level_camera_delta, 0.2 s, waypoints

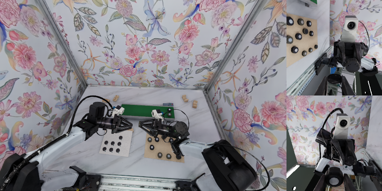R -9 564 287, -97 -15 18, -16 99 -2, 28. L -77 585 290, 96 26 -1, 26 -96 4, 24. Camera 809, -1 76 65, 100 1 0

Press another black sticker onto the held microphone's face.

R500505501498500499493 L505475500505504488497
